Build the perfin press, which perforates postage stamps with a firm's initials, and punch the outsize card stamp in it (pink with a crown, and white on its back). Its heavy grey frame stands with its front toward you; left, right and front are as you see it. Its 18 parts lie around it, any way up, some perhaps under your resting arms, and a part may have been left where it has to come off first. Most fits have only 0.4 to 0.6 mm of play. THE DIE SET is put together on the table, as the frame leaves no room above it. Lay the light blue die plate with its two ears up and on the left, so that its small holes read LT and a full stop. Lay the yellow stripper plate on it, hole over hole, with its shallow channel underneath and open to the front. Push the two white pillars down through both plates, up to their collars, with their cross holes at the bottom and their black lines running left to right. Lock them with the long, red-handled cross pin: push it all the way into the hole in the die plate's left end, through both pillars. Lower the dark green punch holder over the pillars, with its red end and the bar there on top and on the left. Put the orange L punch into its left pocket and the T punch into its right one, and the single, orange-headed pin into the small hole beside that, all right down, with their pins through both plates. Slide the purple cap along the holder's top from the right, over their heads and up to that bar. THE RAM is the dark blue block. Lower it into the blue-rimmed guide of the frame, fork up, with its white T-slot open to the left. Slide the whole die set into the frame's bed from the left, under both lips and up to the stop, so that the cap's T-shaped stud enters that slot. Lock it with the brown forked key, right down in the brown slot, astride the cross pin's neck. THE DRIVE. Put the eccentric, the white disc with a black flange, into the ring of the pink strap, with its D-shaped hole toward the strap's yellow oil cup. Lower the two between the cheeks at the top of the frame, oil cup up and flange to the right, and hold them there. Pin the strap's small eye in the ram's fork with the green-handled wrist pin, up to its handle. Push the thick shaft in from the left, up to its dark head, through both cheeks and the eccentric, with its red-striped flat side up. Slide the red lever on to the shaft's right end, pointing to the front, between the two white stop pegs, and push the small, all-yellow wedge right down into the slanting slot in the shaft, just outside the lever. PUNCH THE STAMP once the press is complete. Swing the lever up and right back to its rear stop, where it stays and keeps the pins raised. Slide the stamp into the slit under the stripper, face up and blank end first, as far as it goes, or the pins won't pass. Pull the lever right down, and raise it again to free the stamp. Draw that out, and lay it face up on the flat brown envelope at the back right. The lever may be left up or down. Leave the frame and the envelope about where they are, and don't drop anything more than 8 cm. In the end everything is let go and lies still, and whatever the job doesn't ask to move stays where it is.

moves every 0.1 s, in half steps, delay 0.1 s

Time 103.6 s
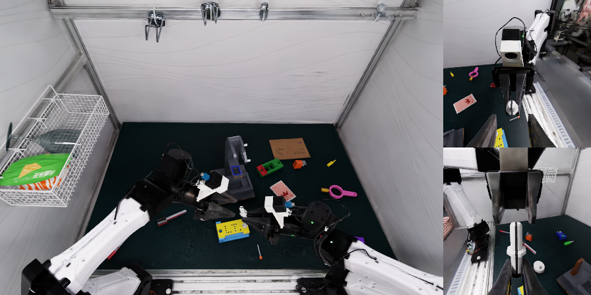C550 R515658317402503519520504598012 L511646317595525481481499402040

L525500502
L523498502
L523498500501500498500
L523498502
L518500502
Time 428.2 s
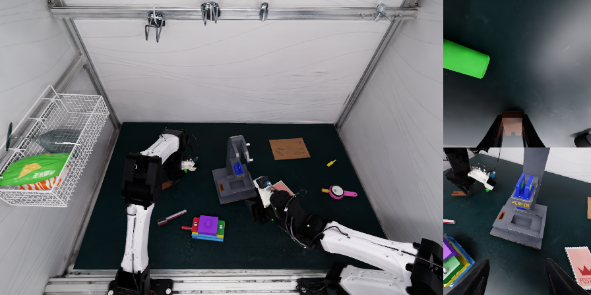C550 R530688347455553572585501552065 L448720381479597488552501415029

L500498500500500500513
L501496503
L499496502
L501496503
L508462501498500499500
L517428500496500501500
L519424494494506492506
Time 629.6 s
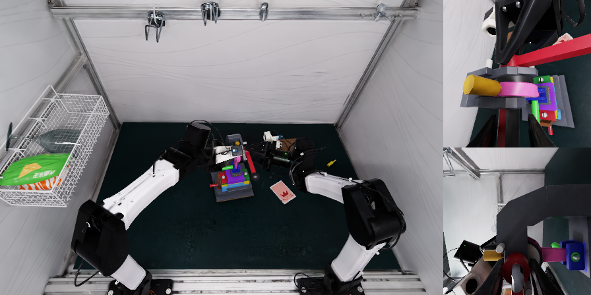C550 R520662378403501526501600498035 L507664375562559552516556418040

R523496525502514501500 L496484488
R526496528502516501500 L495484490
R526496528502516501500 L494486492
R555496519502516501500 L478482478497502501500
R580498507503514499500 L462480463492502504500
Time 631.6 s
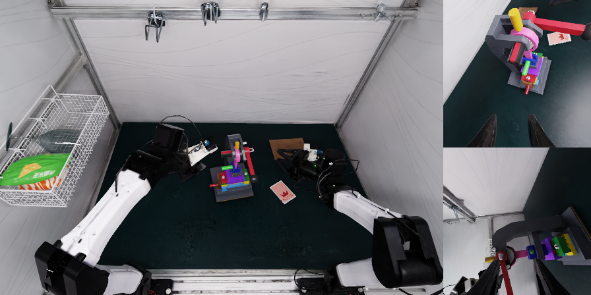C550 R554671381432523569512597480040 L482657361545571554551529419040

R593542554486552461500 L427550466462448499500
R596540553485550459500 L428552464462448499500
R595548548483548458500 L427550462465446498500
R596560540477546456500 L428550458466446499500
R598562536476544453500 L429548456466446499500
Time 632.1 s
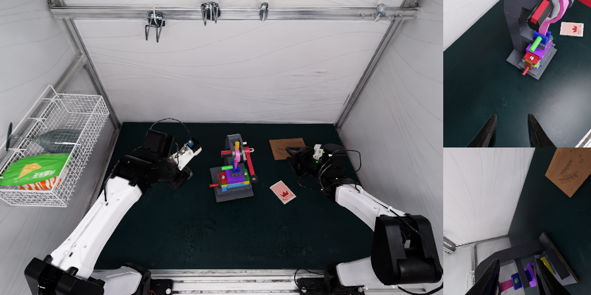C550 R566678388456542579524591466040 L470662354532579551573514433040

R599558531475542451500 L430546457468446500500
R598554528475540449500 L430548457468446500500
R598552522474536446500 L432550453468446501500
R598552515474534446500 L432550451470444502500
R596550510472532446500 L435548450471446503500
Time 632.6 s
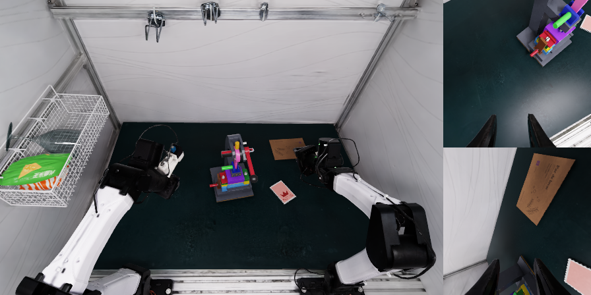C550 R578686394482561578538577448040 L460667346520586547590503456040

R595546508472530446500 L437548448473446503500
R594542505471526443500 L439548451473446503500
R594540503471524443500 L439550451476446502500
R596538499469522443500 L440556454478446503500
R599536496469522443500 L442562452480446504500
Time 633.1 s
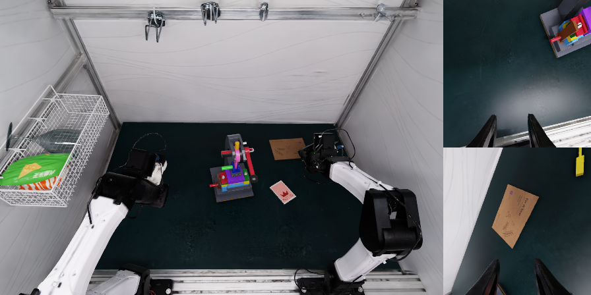C550 R589693397509573568549556433040 L450673338508591540599498484040

R597534494468520440500 L459548467483460505500
R597532494468520440500 L471532479487472506500
R599532494468518440500 L482518492490482505500
R601530497470516441500 L485518495492488506500
R603538498469514443500 L486518493492490506500
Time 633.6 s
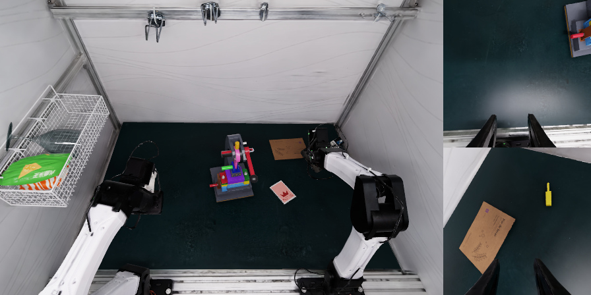C550 R599698399531577556556532424040 L447677334503593538600498498040

R601540497470512447500 L487516493492492506500
R582530495477510458500 L489516494492494506500
R572526493482510466500 L491512495492496504500
R565518495488510473500 L495508496
R563518501491510476500 L496504499
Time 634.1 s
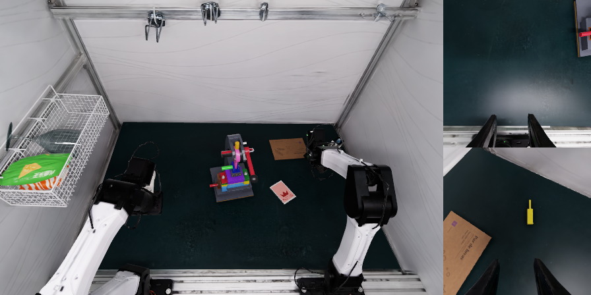C550 R610706400547576545559510420040 L445679334500594534600500501040

R559518501495508477500
R552512503496508480500
R548508502498508480500
R546510501496508482500
R547512499496508482500
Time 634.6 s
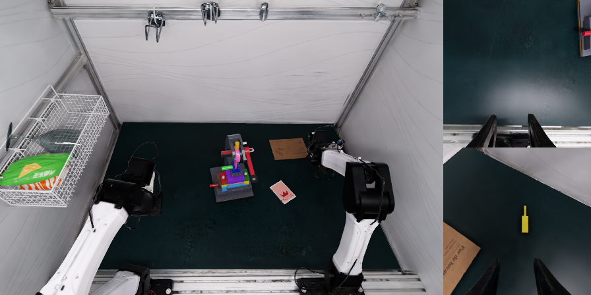C550 R614710401551575543559505419040 L445679334499594534600500502040

R547512499496510482500
R545506499498510482500
R540502499499510485500
R537498498499508485500
R533496497498508487500
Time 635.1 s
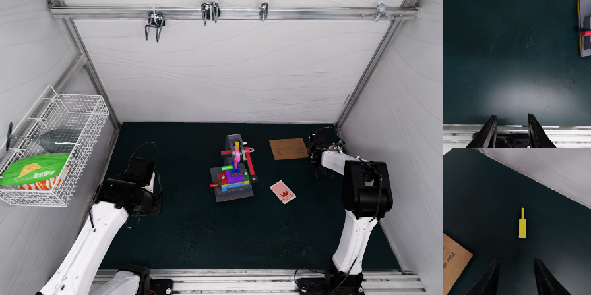C550 R616712401553574542559504419040 L445679334499594534600500502040

R533496497498508487500
R534498495498508487500
R532498494498508487500
R529498495498508489500
R518500496499506491500
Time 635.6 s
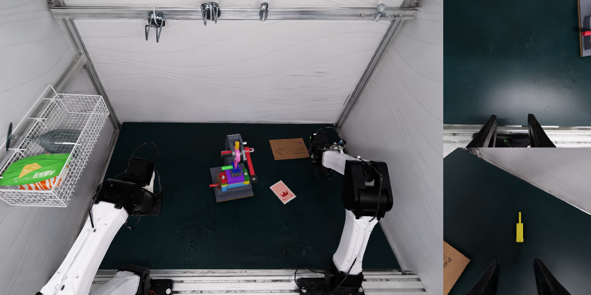C550 R619712401556572540557501418040 L445679334499594534600500502040

R509498499500504494500
R503498499
hold
hold
hold
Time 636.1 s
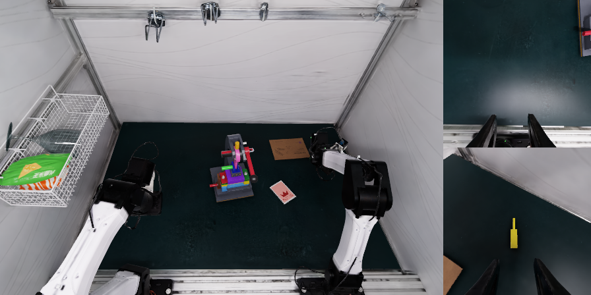C550 R621711401559570539556499417040 L445679334499594534600500502040

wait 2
R506514508
R514522515
R517528519
R517520519501498503500
R516512516
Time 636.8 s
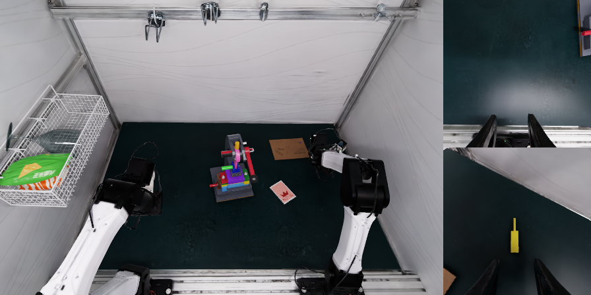C550 R622715402560571538555498417040 L445679334499594534600500502040

R510506518
R509508518
R507512515
R508514513
R508512513
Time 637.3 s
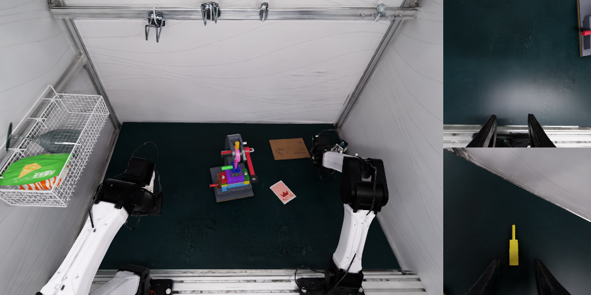C550 R625718404560570538555499416040 L445679334499594534600500502040

R504506512
R500502511
R497498508
R497500508
R497500508
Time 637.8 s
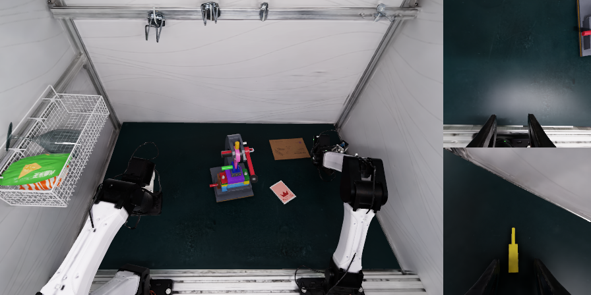C550 R626719405560570538555499417040 L445679334499594534600500502040

R498500506
R498500506
hold
hold
hold
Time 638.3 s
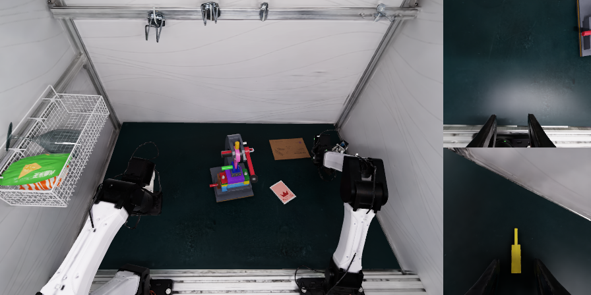C550 R626719406558571540556500417040 L445679334499594534600500502040

hold
hold
R503502499
R504502501499500497500
R504502501
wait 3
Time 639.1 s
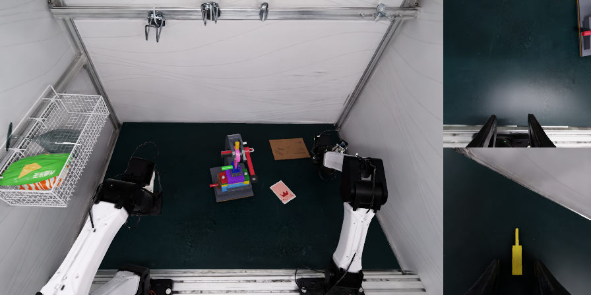C550 R626719406558571540557500418040 L445679334499594534600500502040

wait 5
R503498499501500498460
R503498499500500500460
R501500498500500500481
R501500498500500500490
R501500498500500500490
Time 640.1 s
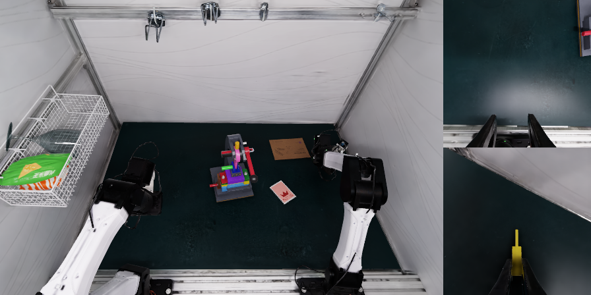C550 R626719406559571540557500418010 L445679334499594534600500502040

R501500498500500500490
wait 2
R501478498
R499456497
R499458497
R500458500
R499460502
R499462504
R499462504
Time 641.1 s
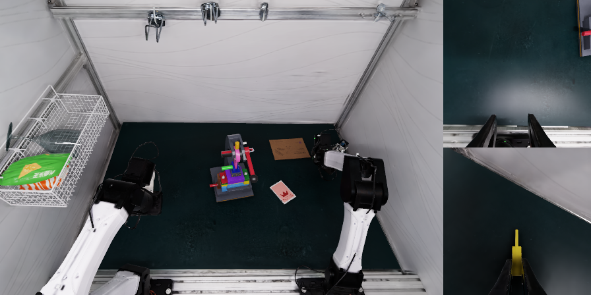C550 R626719405558572538557498418010 L445679334499594534600500502040

R500460506
R500464506
R500476506
R500494500
R499508496
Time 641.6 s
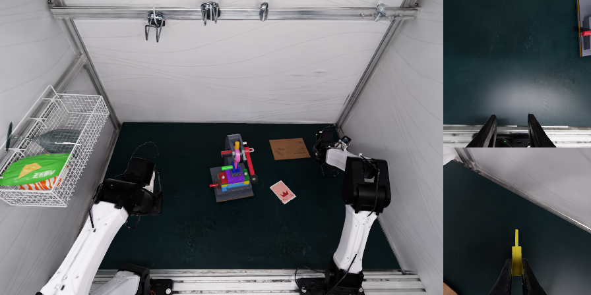C550 R626713406559570541557500418010 L445679334499594534600500502040

R499510496
R499508497
R499508497
R499508497
R499508497
R499508497
R499508497
R499506497
R481498500500498511490
R464490500504496520490
R446482502507494530490
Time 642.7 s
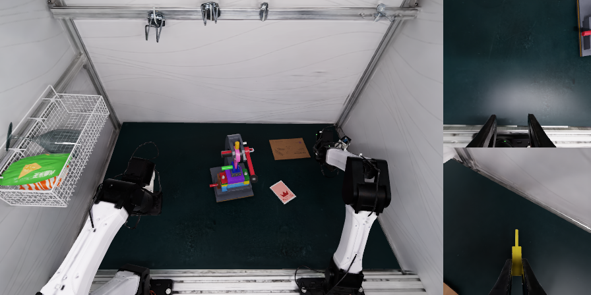C550 R626713406558571540557500418010 L445679334499594534600500502040

R438466508511494536490
R414438510516492544490
R394416514521490550490
R377400508523488555490
R370394501522488559490
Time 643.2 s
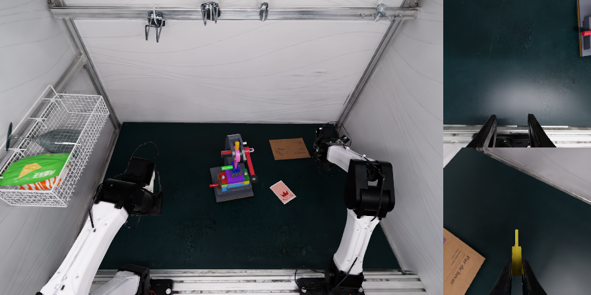C550 R613706405538580546558518421010 L445679334499594534600500502040

R369400488517488561490
R367406479512488562490
R365408468508488562490
R364408459507486564490
R365404451505486563490
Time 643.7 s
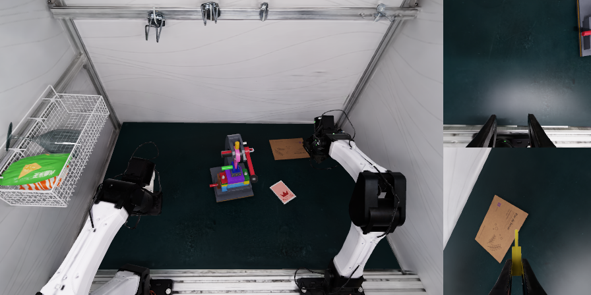C550 R591688402508583555553543427010 L445679334499594534600500502040

R367402445504486563490
R367404437499484563490
R368404430495484564490
R372404424493484563490
R376404419491482562490
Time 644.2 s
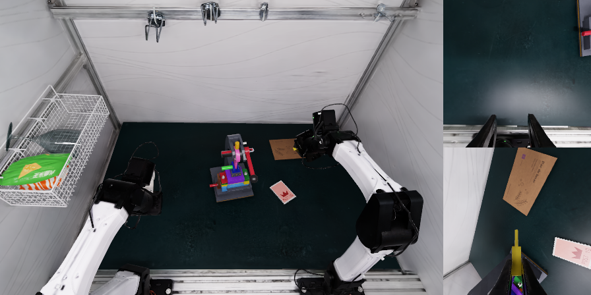C550 R569672391476580555541560431010 L445679334499594534600500502040

R379404415490482560490
R384406413488480559490
R388408414486480559490
R392412414485478556490
R400420423482478551490
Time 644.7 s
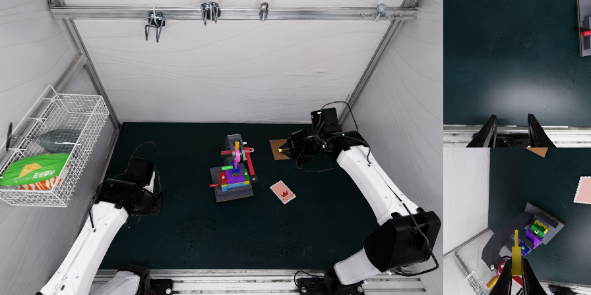C550 R550658376447571547527566430010 L445679334499594534600500502040

R410432435482480545490
R424442446484482539490
R446456460488488530490
R450464474491488526490
R453468484492490523490
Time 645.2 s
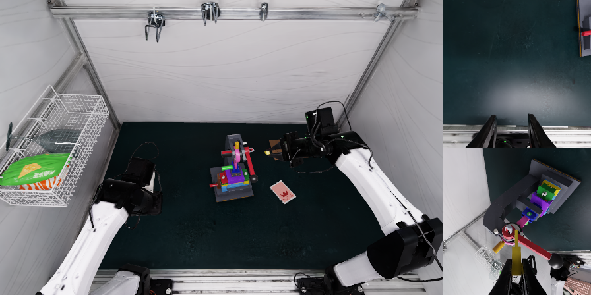C550 R539652368432564536520564426010 L445679334499594534600500502040

R450472491495488521490
R452474498497490520490
R458480504498490518490
R460484505496490518490
R462484506497490516490
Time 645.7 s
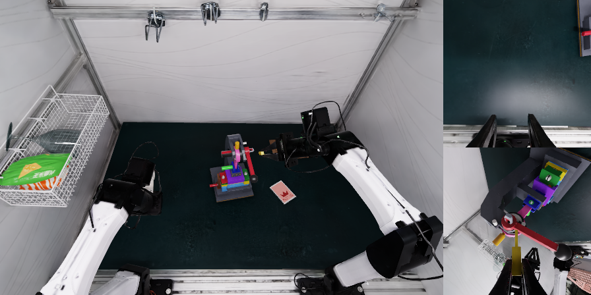C550 R534651367428561532518562424010 L445679334499594534600500502040

R460482505498490516490
R461480503498490516490
R468480501501492515490
R474482502502492513490
R478484501502492511490
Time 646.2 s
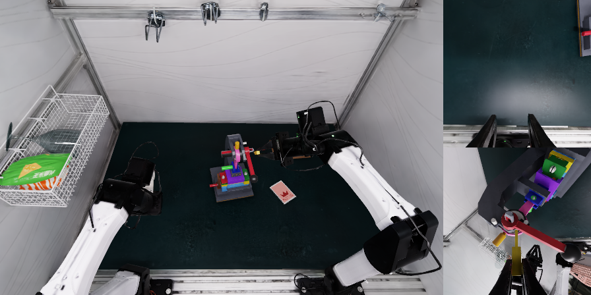C550 R531651368425559530517561423010 L445679334499594534600500502040

R481486500501492509490
R482488498501492509490
R482488498499494508490
R484488498500494506490
R487490500501496504490
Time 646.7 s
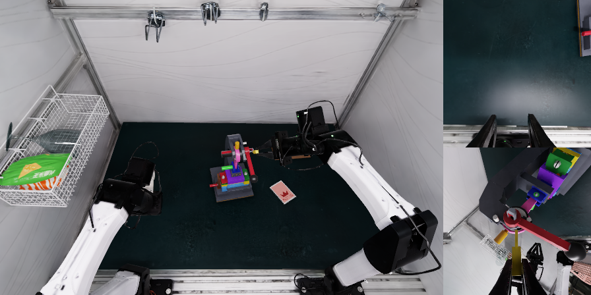C550 R529650368422557528517561423010 L445679334499594534600500502040

R493492502
R497496501
hold
hold
hold
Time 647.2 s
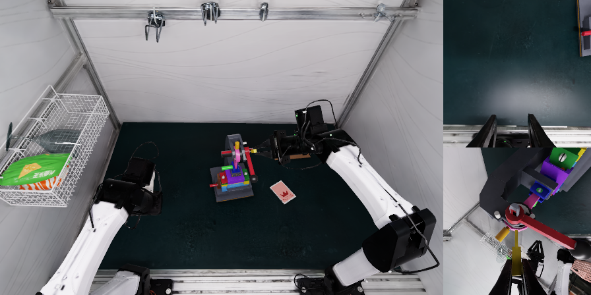C550 R528649368421555528517562423010 L445679334499594534600500502040

R501504504
R501510509
R500514513
R499516515500502500490
R499518515
R502516513
R501518509
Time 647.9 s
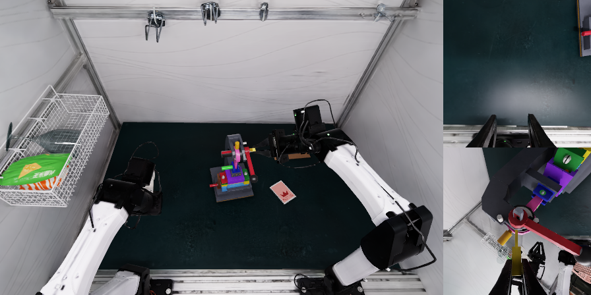C550 R527649370421554529516563424010 L445679334499594534600500502040

R504518506
R506518502
R506516500
R504516499
R504516499
R504516499
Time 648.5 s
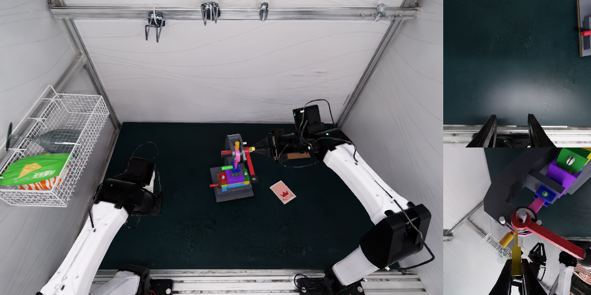C550 R527650371421554529516564424010 L445679334499594534600500502040

R504514499
R503508499
R503508499
R503506499
R503506499
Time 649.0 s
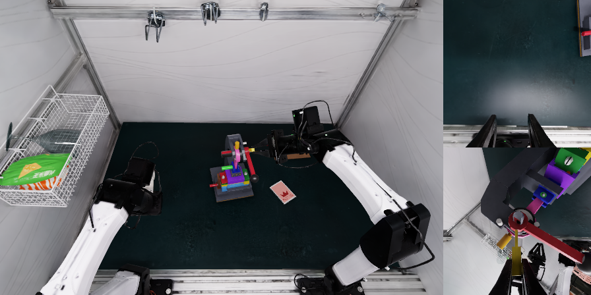C550 R527651371421554528516563424010 L445679334499594534600500502040

R503506499
R503506499
R503506499
R503506499
R503506499
R503506499
R503506499
R506506500497504497490
R509504503497506497490
R508504503497506497490
R508504503497506497490
R508504503497506497490
R508504503497506497490
R508504503499504497490
R508504503
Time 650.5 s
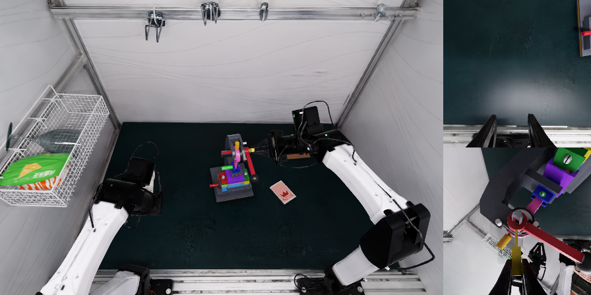C550 R527651371421554528515562423010 L445679334499594534600500502040

R508504503
R508504503
R508504503
R506502502
R505502504
R503502503
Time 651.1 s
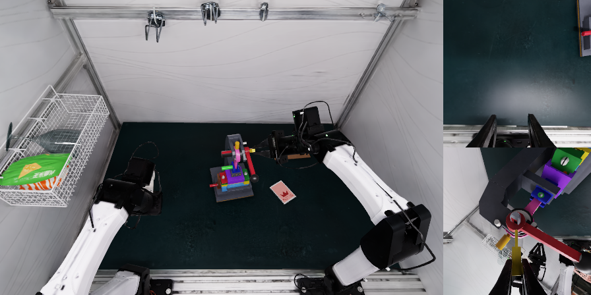C550 R527651370421555528515561423010 L445679334499594534600500502040

R503502503
R503502503
R502502505
R501500504
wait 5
R504498501
R504496499502500501490
R508498501
R510498501
R506498502
R487490493504490508490
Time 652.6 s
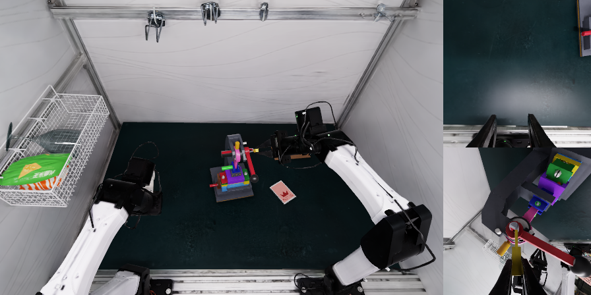C550 R532654373426559533513560421010 L445679334499594534600500502040

R479484488503486510490
R474478484504484512490
R472472484506484513490
R472468484506484513490
R472468484505484515490
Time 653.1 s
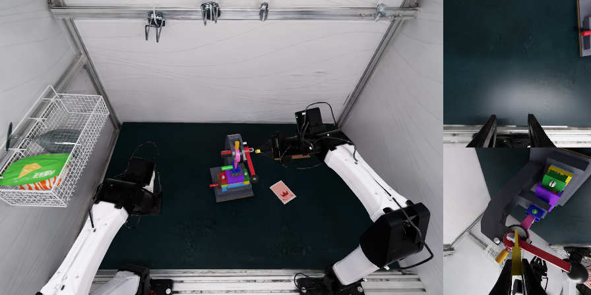C550 R533656373427560532513559420010 L445679334499594534600500502040

R474468484505484515490
R477470488506488513490
R482472492507490511490
R486476493506492508490
R487478493504494506490
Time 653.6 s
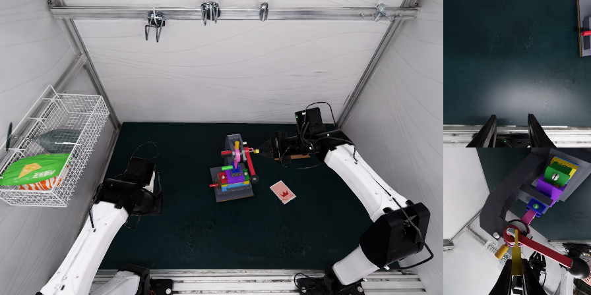C550 R531655372424558530514559421010 L445679334499594534600500502040

R489480496506496506490
R492480499507496505490
R496484501506498502490
R505492504
R508502501
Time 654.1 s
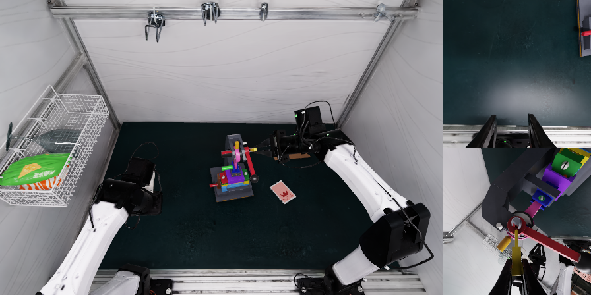C550 R528651372420554528515563424010 L445679334499594534600500502040

R509510499
R507510498497504497490
R507510498497504497490
R507510498
R507510498
R505512498
R503512497
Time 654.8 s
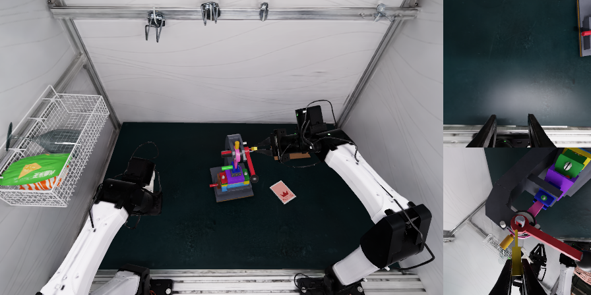C550 R529651372421554530515563424010 L445679334499594534600500502040

R501510498
R501506498
hold
hold
hold
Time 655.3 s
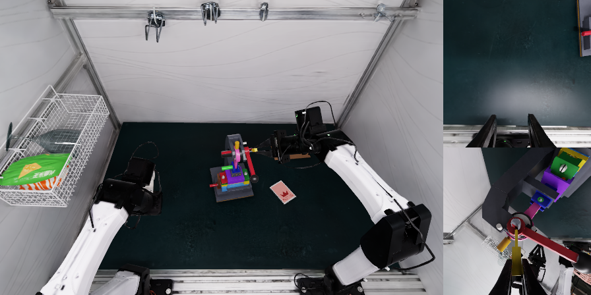C550 R529652372422555529515562423010 L445679334499594534600500502040

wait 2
R494500500
R490500499
R490498499
R487498500
R489498500
